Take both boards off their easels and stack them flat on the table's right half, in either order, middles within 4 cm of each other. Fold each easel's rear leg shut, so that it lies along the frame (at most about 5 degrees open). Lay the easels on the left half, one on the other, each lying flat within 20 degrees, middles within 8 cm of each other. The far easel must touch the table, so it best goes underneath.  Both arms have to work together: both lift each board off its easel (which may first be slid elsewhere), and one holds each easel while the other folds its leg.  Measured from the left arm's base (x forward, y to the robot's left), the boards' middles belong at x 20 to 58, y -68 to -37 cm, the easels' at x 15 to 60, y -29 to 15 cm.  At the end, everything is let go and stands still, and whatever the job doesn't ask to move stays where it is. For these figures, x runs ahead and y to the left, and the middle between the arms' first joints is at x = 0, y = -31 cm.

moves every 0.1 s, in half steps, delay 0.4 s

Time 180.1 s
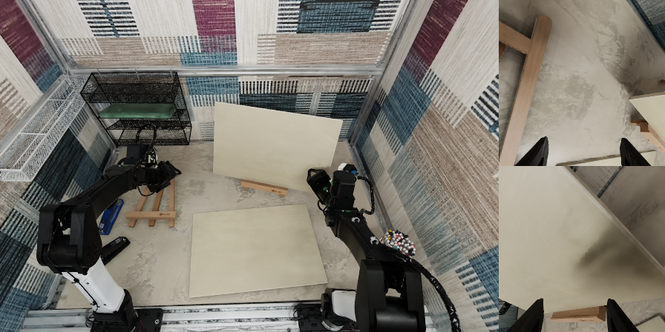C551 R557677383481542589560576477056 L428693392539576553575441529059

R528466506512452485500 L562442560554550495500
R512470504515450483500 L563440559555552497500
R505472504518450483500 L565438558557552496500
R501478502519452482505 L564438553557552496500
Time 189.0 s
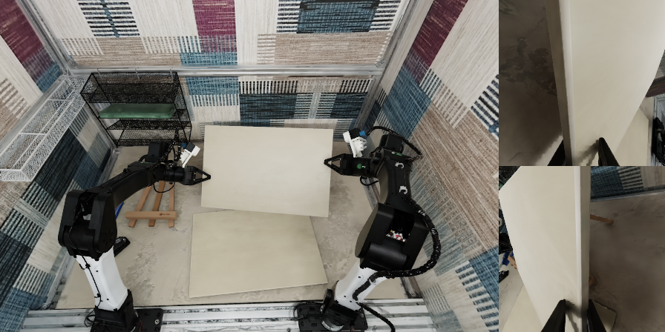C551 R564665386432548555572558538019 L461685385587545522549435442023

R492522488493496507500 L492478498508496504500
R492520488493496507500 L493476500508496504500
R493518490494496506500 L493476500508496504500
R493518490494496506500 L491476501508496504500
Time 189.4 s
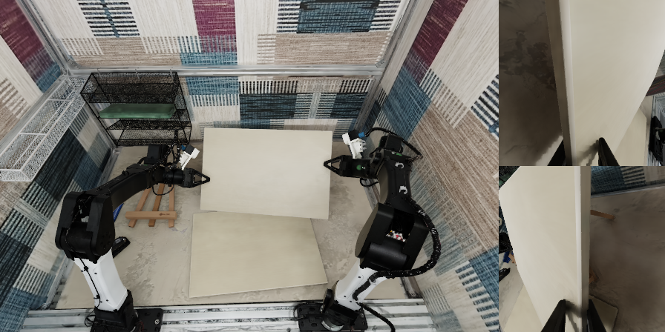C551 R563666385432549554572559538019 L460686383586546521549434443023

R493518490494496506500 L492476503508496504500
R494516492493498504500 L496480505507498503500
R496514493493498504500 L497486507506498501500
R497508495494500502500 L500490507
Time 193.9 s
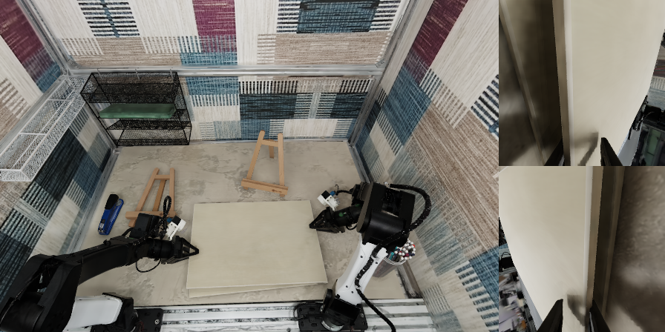C551 R555715350423563498563577505031 L452713326578561512562421500033

R524430508501500504500 L496438472483506492500
R495438511500500507500 L528450488480498492500
R474446512499504510500 L549470498473492492500
R466442525503506512495 L554482517471480493505
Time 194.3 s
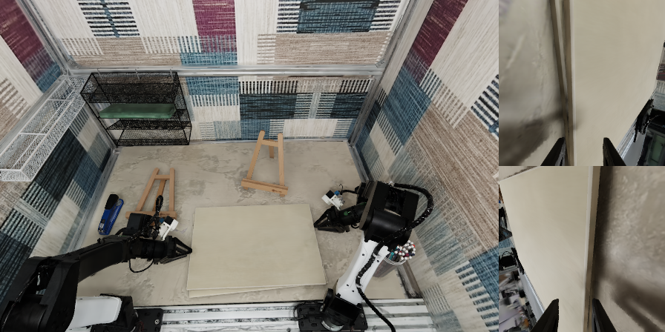C551 R562712351423563499563577503030 L444711328576563516564423501031

R465436538508510512495 L554484538476472497505
R465434545509512513500 L557486549481468496500
R473446535508512512500 L539496537482474498500
R474446537508512512495 L539502541482470498500
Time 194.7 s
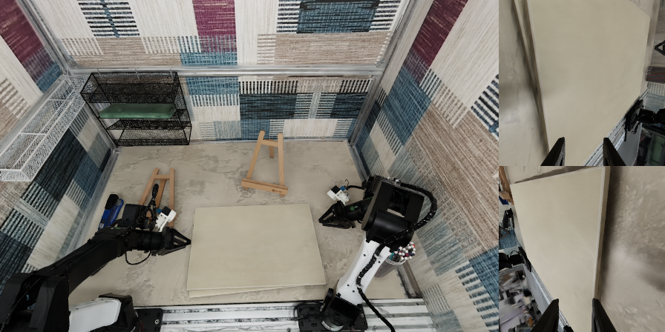C551 R561707352421561497561579500028 L448703332577562518562422501032

R471446539506512513495 L545508542480468499500
R466440547508510512500 L560506547482468498500
R473446539509508511500 L543510536484474498500
R473444539508510512500 L543512539487470499505
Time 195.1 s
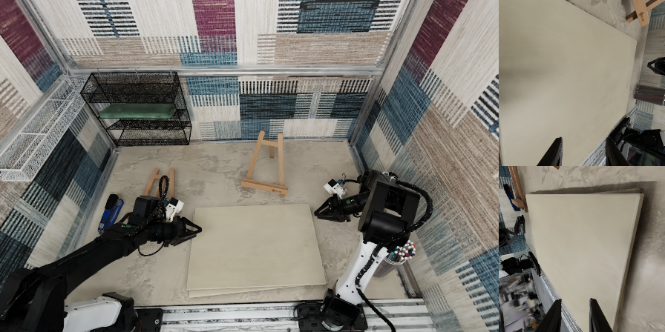C551 R557702356418558501558582499024 L456698340575560528560421509035

R472444541507510514500 L547516541486468500505
R466440547507510514500 L562518545486468500500
R461436550508510516495 L566520552489464498500
R460436551507510517495 L564522553491460497500
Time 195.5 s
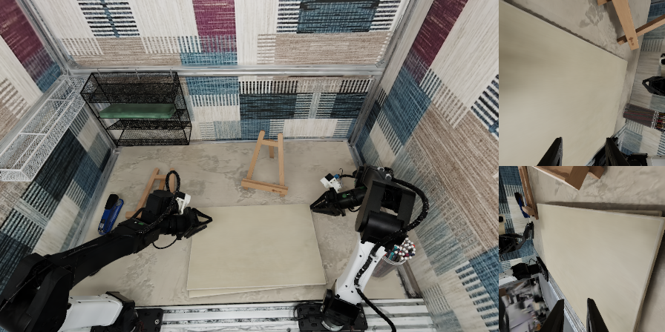C551 R553698361416555503555584498022 L464696347572559537557420518037

R464440551507510517500 L558528548491460497500
R465438555508510519495 L558530550491460497506
R464440558508508519495 L559532552493458497506
R466446554508508519500 L553534547492462498500
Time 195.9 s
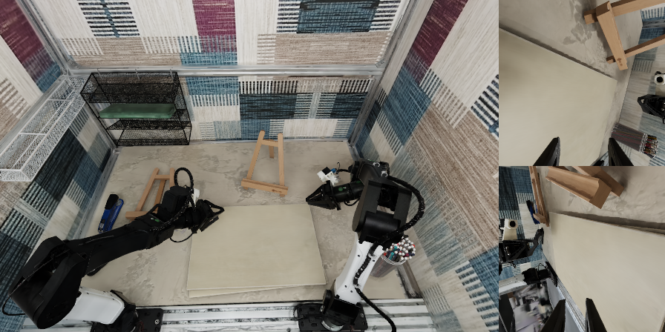C551 R548692366414551506551586496017 L476694355568557547551418526039

R466448557506508520500 L553542544494460499500
R464452558503508522500 L553546547494458499500
R469458554503506519500 L543550539494462499500
R467452558504506521495 L543554539494462499506
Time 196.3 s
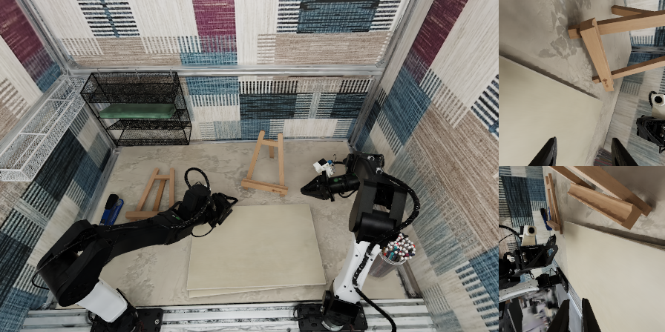C551 R543685373411546509546589497013 L488694363561553559542416533045

R465446559504506524495 L543554543496458498506
R471452553504504521500 L537554533496464501500
R469444554506504523500 L539560534498462501512
R466438557505504526500 L537568538498458501512
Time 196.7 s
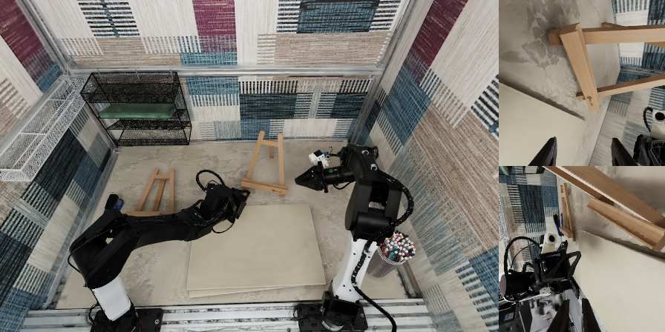C551 R538679379409540510540592495010 L497695371552549570531413538047

R473450547506504523500 L526566528498466504506
R473444547507504524495 L521574524498466504500
R478444546506504523495 L513576523498466504500
R479442548507502522500 L518572527498468504500
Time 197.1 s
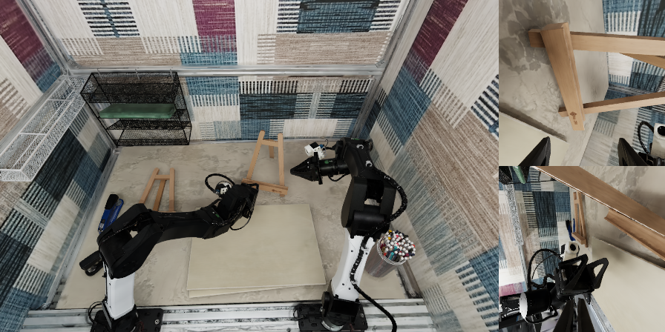C551 R534673385406533512532594494006 L506695379541543581518410539061

R484456537509500518500 L512578521496480508500
R489472524509500513500 L501580516492488513500
R494486516507500510500 L496578515490494514500
R497488514507500507500 L496578512488498515500
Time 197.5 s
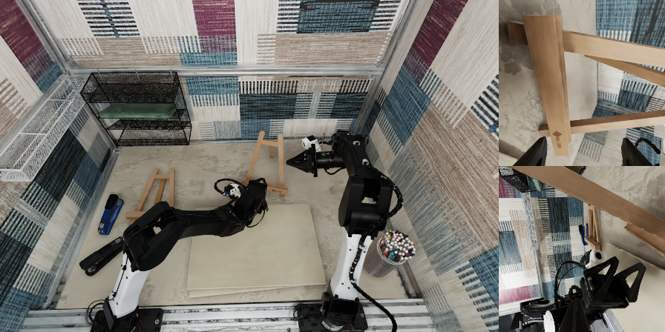C551 R530666390404526514525597492000 L512698385529537588507407537061

R496490512507498507500 L497578509488500515500
R497490509507498507500 L494578509488500518500
R497492509509498506500 L496580508488502518500
R497492507508498504500 L497580507488502518500
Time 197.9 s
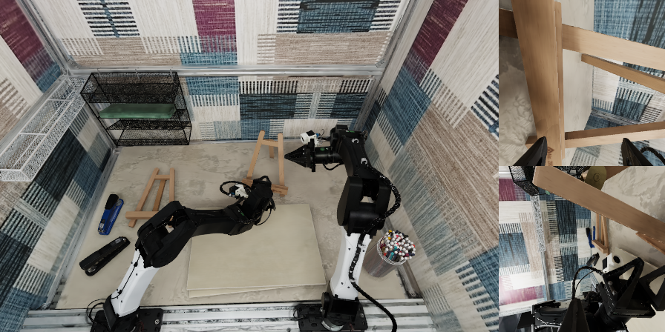C551 R529664392404523514522597492000 L514700389526535590503406535061

R499492506508500502500 L498582504486504519500
R498494504 L494582499486504519500
R499498503 L494582494486504519500
L493582490484504520500
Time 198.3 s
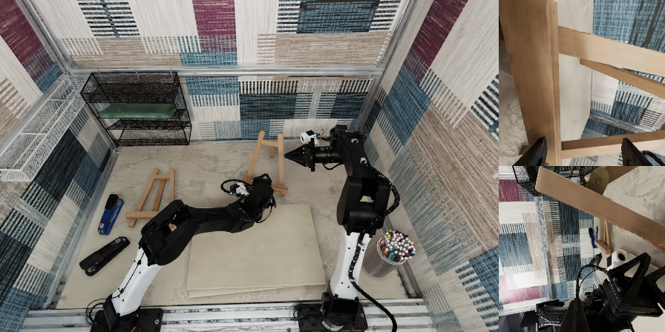C551 R529664393403520514519598493000 L515700392525534591502406535061

R499500496 L493582490484504520500
R501500494 L493582490484504520500
R501500494 L493582490484504520500
R501498494 L493576490486504519500
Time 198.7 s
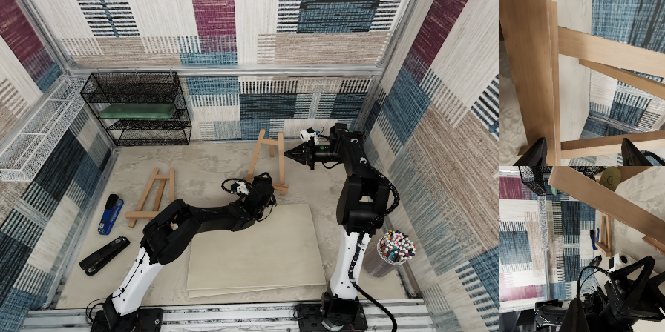C551 R529663394403519515519598497000 L515700393524534591501406534061

R499496496 L493556490488504515500
R501496497 L496524493494504509500
R501494497
R501492497 L501494497
